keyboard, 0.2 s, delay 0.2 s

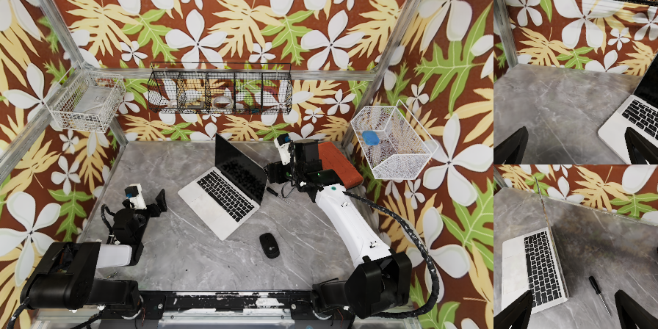R 105 628 503, -41 61 68, 89 12 43, 81. L -357 753 470, 1 14 99, 99 -12 1, 94. Camera 882, 1 78 63, 100 -1 0

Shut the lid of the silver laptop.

R> a1 r1 w1 x1
